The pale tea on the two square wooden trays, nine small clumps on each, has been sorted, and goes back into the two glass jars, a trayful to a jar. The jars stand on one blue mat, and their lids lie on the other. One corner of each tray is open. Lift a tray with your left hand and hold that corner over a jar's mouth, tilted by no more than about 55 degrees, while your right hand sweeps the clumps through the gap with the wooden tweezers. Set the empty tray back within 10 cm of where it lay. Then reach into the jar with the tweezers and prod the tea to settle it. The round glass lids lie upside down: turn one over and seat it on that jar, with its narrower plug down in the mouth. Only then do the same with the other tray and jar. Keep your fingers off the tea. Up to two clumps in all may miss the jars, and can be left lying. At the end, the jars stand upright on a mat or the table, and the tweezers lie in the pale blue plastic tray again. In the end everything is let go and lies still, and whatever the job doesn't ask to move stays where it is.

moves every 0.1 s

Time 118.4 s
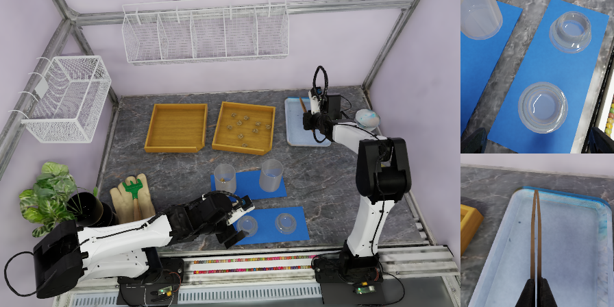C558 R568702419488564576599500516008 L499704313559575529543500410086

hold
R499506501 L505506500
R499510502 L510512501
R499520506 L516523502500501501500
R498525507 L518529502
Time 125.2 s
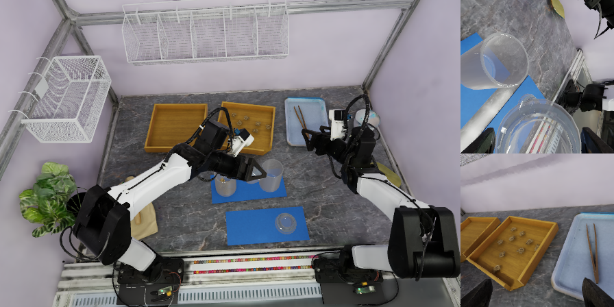C558 R560676382454527585587531537079 L513678341582557500551427454071

R489474472509493510500 L511471513482499487490
R489475472508494511506 L512470516483499486490
R489476469508493511506 L514466521483499484490
R485475467509493512507 L517463531481497481490
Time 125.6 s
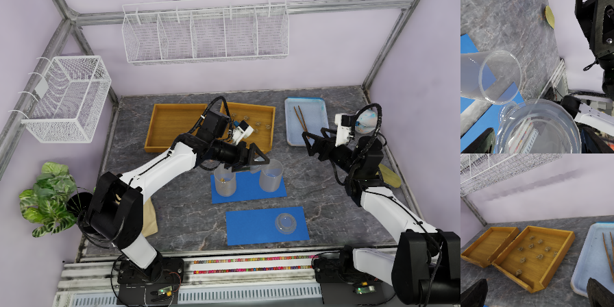C558 R557667373447513584581537545088 L516675349588548495545414477071

R481471470510492512500 L517463536480496481490
R475476481510493512500 L517462534479496481490
R468481488508493511500 L517459534479496481490
R466486493507494510500 L516458533481497481490
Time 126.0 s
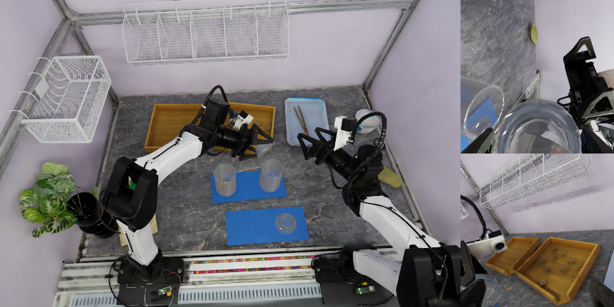C558 R551660368441501581574541554091 L521672361593536495536407500071

R472488498507497509500 L514460530483497482490
R481491500506499507500 L510463523487499484490
R486492500505501506500 L508465518490500486490
R488492499505501505500 L506466515492500488490
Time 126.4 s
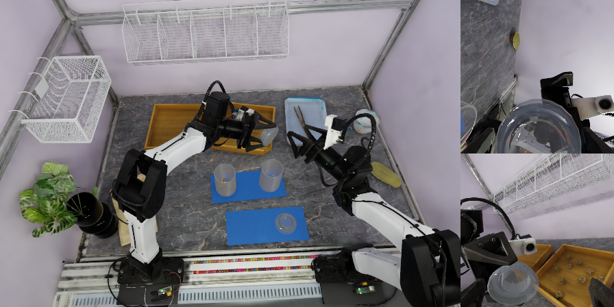C558 R542657368437493578568543559091 L525667371597523496523405522071

R489493499504500505500 L505468514495500489490
R491495500503500504500 L504471512496501490490
R493495499503500504500 L503474510498501491490
R494494498503500503500 L501476508500502492490
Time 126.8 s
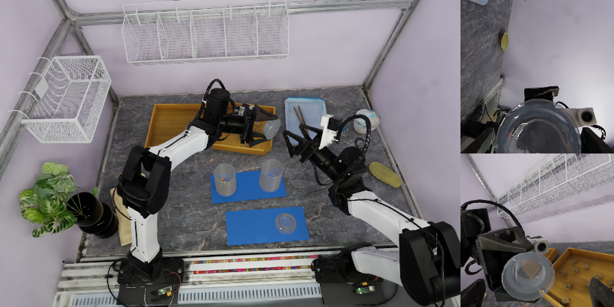C558 R539657368437490577567544560091 L526665374598517498517406530071

R494494498504500503500 L501477507500502493490
R493494499503500503500 L501476507501502493490
R492495499503500503500 L501476508501501493490
R494495498503500502500 L500478506502502494490
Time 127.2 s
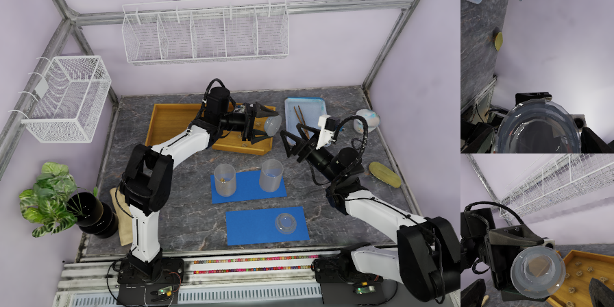C558 R537656368437488577566544561091 L528663377599514498513407535071

R497494498503500502500 L499480504503502495490
R499494499 L498481502505502495490
R499495499 L498481500505502496490
R499496499 L498482500506503496490
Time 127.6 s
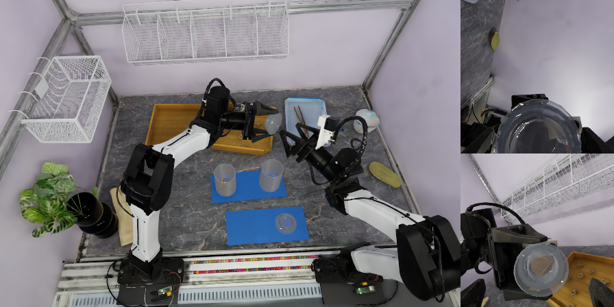C558 R536656368437487577565544561091 L528662378599512499512408537071

R499496498 L497484500505503496490
R499496498 L498485500505502497490
R499498499 L498489499504502498490
L500493499
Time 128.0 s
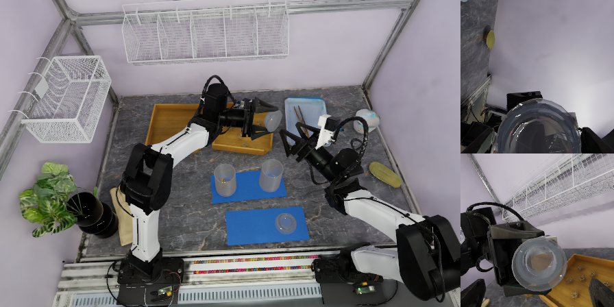C558 R536655368437485576565544562091 L527659378599510497510406533071

L500496498
hold
hold
hold
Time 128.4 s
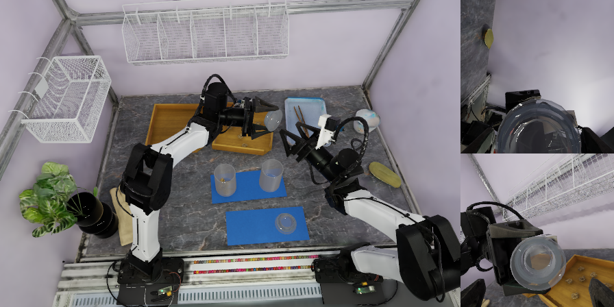C558 R536654368437484576565544562091 L527658378600509496510406532071

R495502505
R490503510
R486502515
R487498516
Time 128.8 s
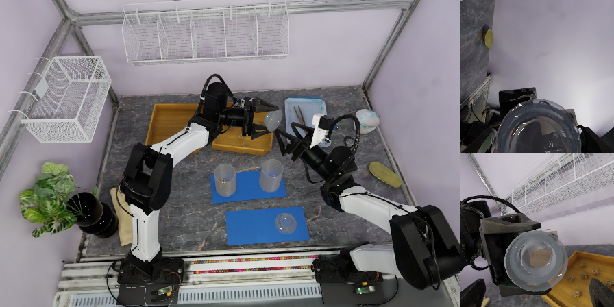C558 R533657370437487576565545562091 L527658378600509496510406531071

R489494514
R492494511502502500500
R493494509502502500500
R494495509
